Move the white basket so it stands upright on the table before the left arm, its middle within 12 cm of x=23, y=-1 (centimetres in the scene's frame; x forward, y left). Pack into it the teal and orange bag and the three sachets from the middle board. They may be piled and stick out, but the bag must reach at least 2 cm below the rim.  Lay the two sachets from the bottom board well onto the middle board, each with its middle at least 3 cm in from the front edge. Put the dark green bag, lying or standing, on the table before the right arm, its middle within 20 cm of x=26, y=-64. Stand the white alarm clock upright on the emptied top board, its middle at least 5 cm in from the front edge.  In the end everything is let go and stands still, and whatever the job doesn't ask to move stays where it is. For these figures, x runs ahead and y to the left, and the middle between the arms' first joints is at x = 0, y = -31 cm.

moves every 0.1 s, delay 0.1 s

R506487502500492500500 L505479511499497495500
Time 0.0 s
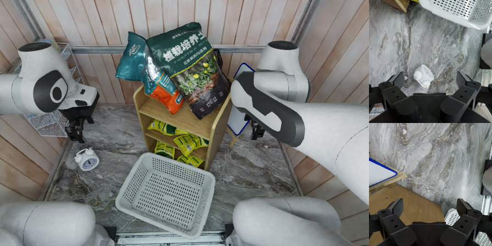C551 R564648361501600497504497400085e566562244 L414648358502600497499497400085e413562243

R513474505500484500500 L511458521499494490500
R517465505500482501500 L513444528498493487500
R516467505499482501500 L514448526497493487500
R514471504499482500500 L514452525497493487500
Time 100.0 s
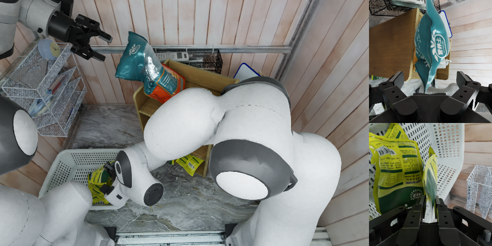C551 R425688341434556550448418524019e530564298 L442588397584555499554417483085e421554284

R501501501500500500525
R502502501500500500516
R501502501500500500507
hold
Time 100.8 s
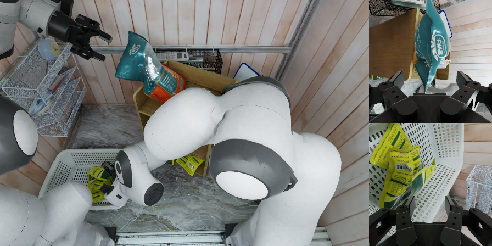C551 R425688341434556550449418524048e531563297 L442588397584555499554417483085e421554284

hold
R510487495
R520474490500501501500
R531473495499504504500
R534483504500506507500
R533498513500507508500
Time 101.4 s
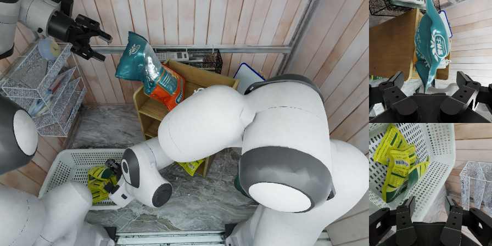C551 R433679339433554552453416527048e540559292 L442588397584555499554417483085e421554284

R532499514500507509500
R532497513500508509500
R533498514500509509500
R533503512501511507500
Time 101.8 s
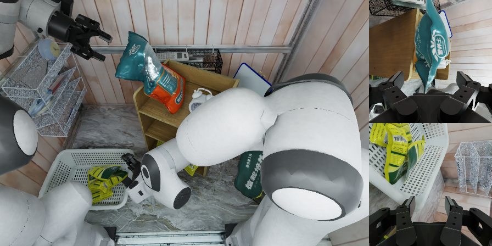C551 R446679345434545560468411532048e546557289 L442588397584555499554417483085e421554284

R531507511501512506500
R530513508501516504500
R528517506501518503500
R524522502501519500500
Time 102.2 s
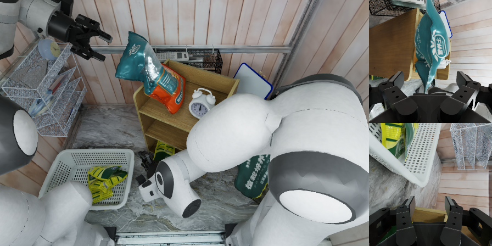C551 R459683350444540572482409536048e547556289 L442588397584555499554417483085e421554284

R521523500500519498500
R518523499500519497500
R515523498500519496500
R513523498500518496500
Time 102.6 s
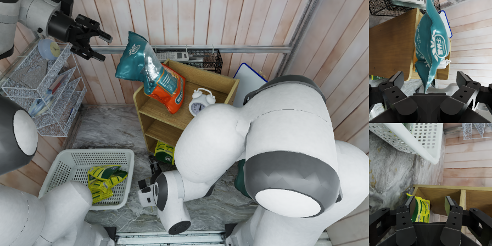C551 R468692351466541585491409540048e538559291 L442588397584555499554417483085e421554284

R511520498500515497500
R509514499500512498500
R506508499500506498500
R504506499500505498500
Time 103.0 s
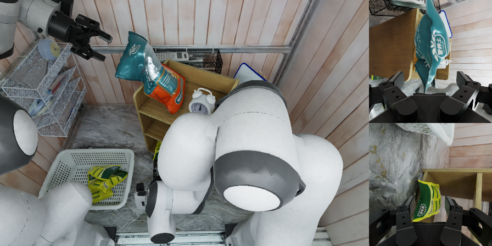C551 R473700350485542589496409542048e529564294 L442588397584555499554417483085e421554284

R505507499500506499500
R505508499500507498500
R503507498500505499500
R504505499500505499500
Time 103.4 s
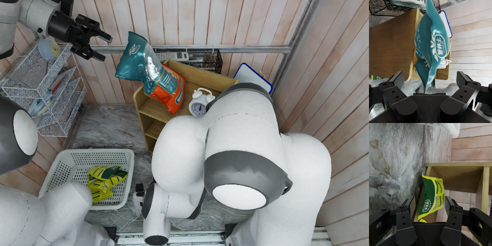C551 R474703350492542590498409542048e525566295 L442588397584555499554417483085e421554284

R505506499500505499500
R504507498500505498500
R503505498500503499500
R501501499
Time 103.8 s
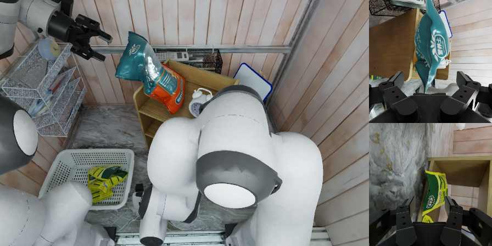C551 R476705350498542591499409542048e523568296 L442588397584555499554417483085e421554284

hold
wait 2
R501504512
R501509525
R500514534
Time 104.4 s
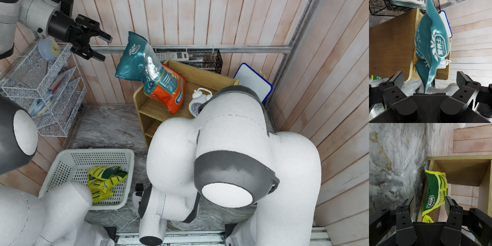C551 R476706352499542591499409542048e522569297 L442588397584555499554417483085e421554284

R499515532
R497508522
R498504517
R499502515
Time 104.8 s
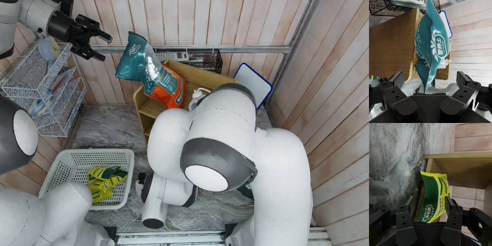C551 R476710364499542591499409542048e519572304 L442588397584555499554417483085e421554284

R500502516
R500502516
R499502515
R499501509
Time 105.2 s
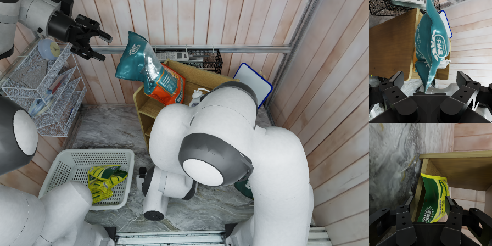C551 R476710370499542591500409542048e520573306 L442588397584555499554417483085e421554284

R500500503
R500500498502500500495
R500499497505500500495
R500498496508500500490
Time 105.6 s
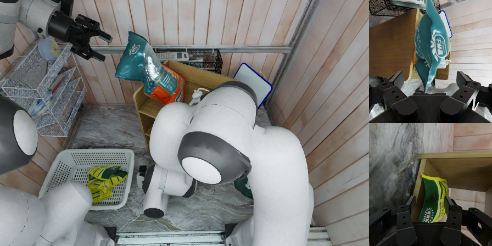C551 R476710371499541591499409541045e519574306 L442588397584555499554417483085e421554284

R501498497508500500493
R501497498508500500487
R501496501509501500492
R500497501508501500467
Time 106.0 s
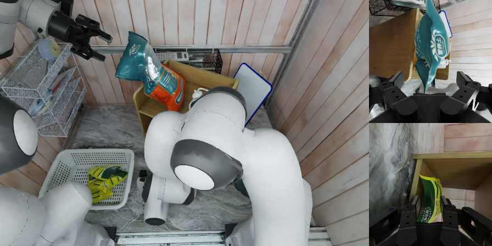C551 R476709371499530596499404530030e515576305 L442588397584555499554417483085e421554284

R499498500506500500472
R500496501503500500476
R501495501501500500485
R497489492501500500495
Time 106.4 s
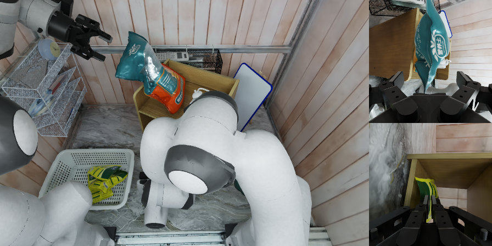C551 R476707371499522597499403522003e512578304 L442588397584555499554417483085e421554284

R493482484
R490477478502500500500
R491477479503501499500
R497488489
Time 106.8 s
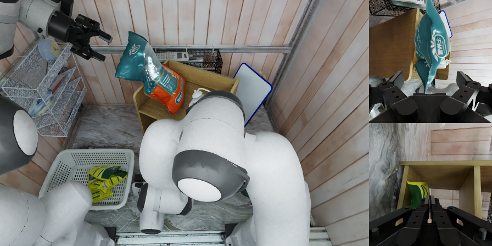C551 R472700365498520598500402520001e515575300 L442588397584555499554417483085e421554284

R500497497
R502502502
R501502502
hold
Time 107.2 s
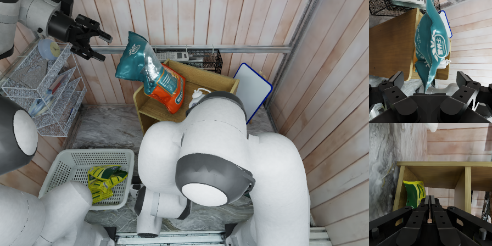C551 R472698363500519598499402519001e516573298 L442588397584555499554417483085e421554284

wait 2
R510502492496499500499
R521503484491499501499
R529501479489499501499
R528498481490500500499
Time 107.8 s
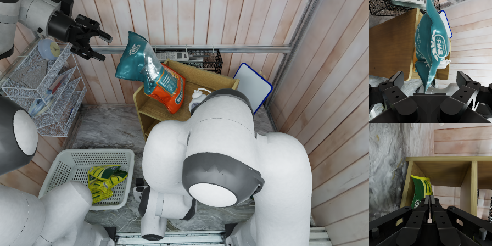C551 R477699359498527596499404527001e519571297 L442588397584555499554417483085e421554284

R524502481492502500514
R525504480493504499500
R524504479494507499509
R524505479495508499500
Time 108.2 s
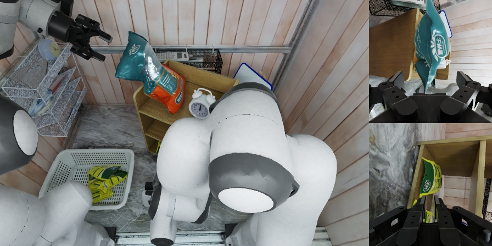C551 R487701351502538592500407538014e527565294 L442588397584555499554417483085e421554284

R522505478497510498508
R523506477498512497511
R520505478499512497520
R516505482499510498512
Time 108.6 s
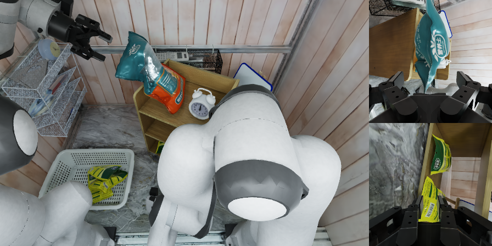C551 R497703342516542589504409542024e527564292 L442588397584555499554417483085e421554284

R514504487500508498511
R508502493500505499500
R505501493500504499512
R506502493500504499512
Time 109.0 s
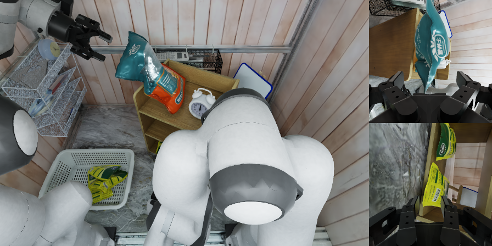C551 R501705337526542587506410542038e525565291 L442588397584555499554417483085e421554284

R508502492500505499509
R506502493500504499500
R505501495500504499500
R506501495500503499500
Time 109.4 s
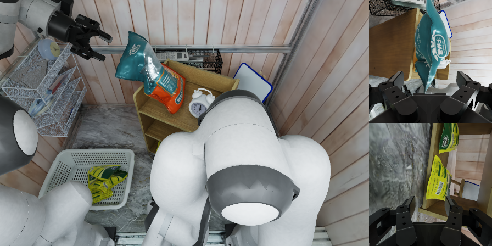C551 R504706334531542585507410542048e524566291 L442588397584555499554417483085e421554284

R506502494500503499500
R504501495
R502500497
hold
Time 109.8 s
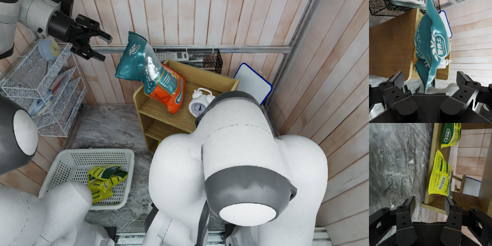C551 R505706333534542584507410543048e523567291 L442588397584555499554417483085e421554284

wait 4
R505504512
R509509523500498500500
R512514532500496500500
R512514530499496500500
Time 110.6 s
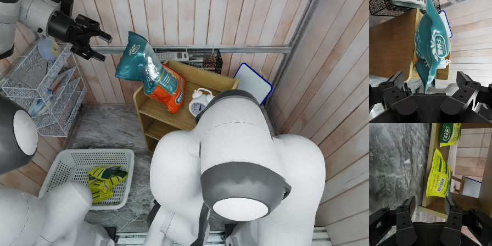C551 R508708338533541585506409542048e522567293 L442588397584555499554417483085e421554284

R508508522
R506504518
R505502515
R505502514
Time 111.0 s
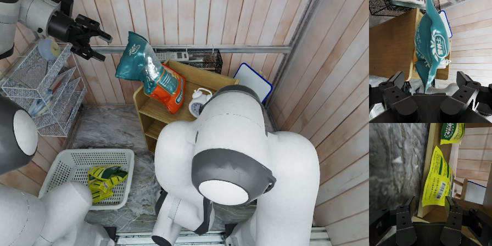C551 R511711347531542585505410542048e522569298 L442588397584555499554417483085e421554284

R505501513
R504501514
R503500509
R502499504
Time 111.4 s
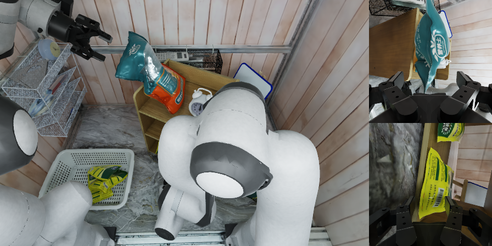C551 R513711352531542585505410542048e522569300 L442588397584555499554417483085e421554284

R499499498502499500495
R499498496504499499495
R500498496507499498489
R500498497508500497493
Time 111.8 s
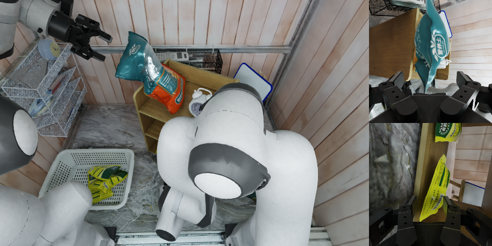C551 R513711352531538587504408539041e521570300 L442588397584555499554417483085e421554284

R500496500508500497488
R500495501508501497492
R501495501507500498467
R501497500506500498472
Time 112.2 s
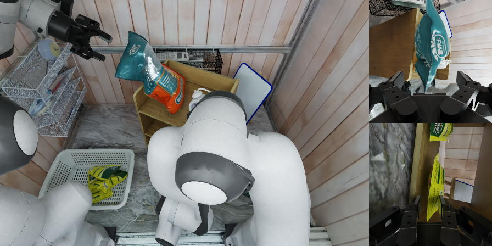C551 R513709352532527591500404528026e515574299 L442588397584555499554417483085e421554284

R501497500503500499476
R500495501501501499485
R495486493501500500487
R492479485502500499487
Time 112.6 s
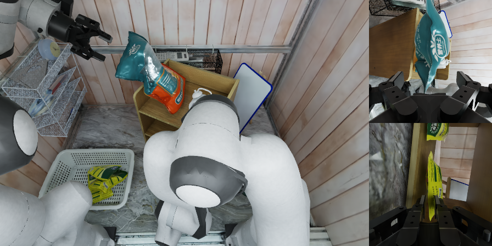C551 R513708351533522592499403524013e513575298 L442588397584555499554417483085e421554284

R490474479503499499487
R491476480
R497486490
R500494499
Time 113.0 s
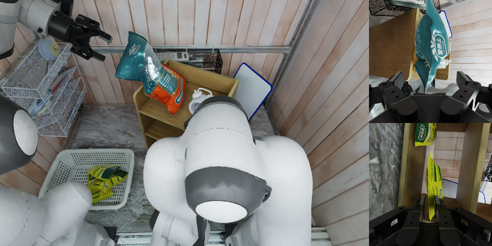C551 R509699344532520593498402521013e517571293 L442588397584555499554417483085e421554284

R502500503
R501500502
hold
hold
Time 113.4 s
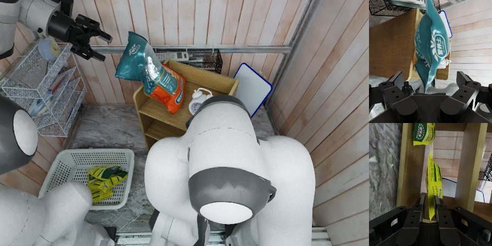C551 R509699344532520593498402521013e519570291 L442588397584555499554417483085e421554284

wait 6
R495497487498498500490
R490493473495495501490
R487489463493494501490
R489487464493494501490
R490491468493495501490
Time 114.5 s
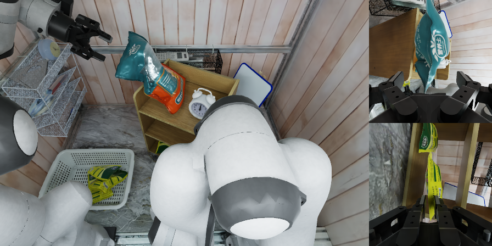C551 R505696334525527593498404528013e525565286 L442588397584555499554417483085e421554284

R490492468493495501490
R489489468494495501490
R486487469495494501490
R480481475496491502490
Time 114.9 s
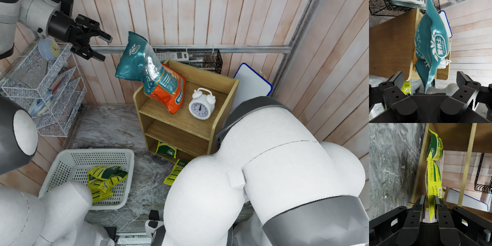C551 R500692321517536592497407537013e536560279 L442588397584555499554417483085e421554284

R476477479498490502490
R470470494502489502490
R465467505506488502490
R467470518508489502490
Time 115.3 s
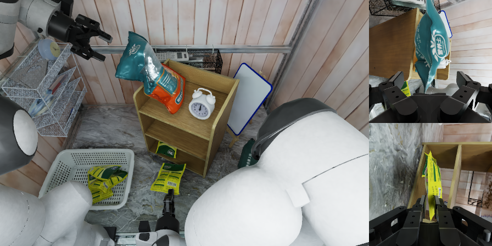C551 R488681315501536593494407536013e547556274 L442588397584555499554417483085e421554284

R472475522508491502490
R478479524509493502490
R479479524509493502490
R484478526510495502490
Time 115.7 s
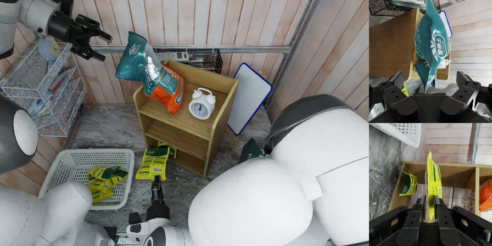C551 R477670324488523597493403522013e550555275 L442588397584555499554417483085e421554284

R488478528510497502490
R501482529509501501490
R510487527508504501490
R522494522506507501490
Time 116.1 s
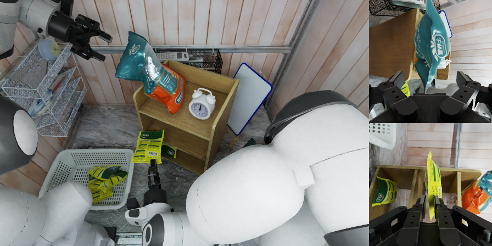C551 R475661336486509599495401509013e550555277 L442588397584555499554417483085e421554284

R526498517504508500490
R531503513502510500490
R533502511502511500490
R533504509501511500490
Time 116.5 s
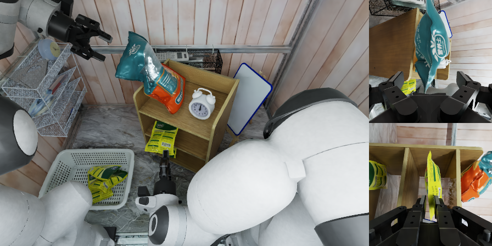C551 R487660344499503600496400503013e550555278 L442588397584555499554417483085e421554284

R533505508501511500490
R533505509501511500490
R533505510502511500490
R529507512501509500490
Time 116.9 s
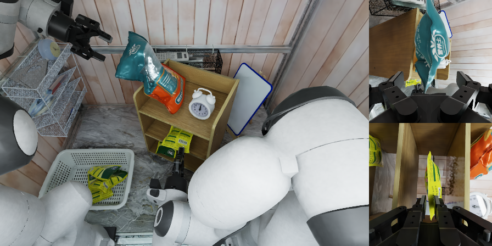C551 R502662348515502599496400502013e549556279 L442588397584555499554417483085e421554284

R523509512501507500490
R516508510500504501490
R509507509
R505507509
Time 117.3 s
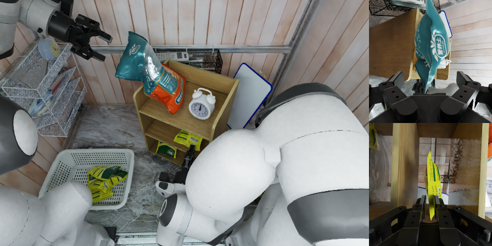C551 R511665352524501597497400502013e546556282 L442588397584555499554417483085e421554284

R504508509
R503507508
R502505506
R501504505
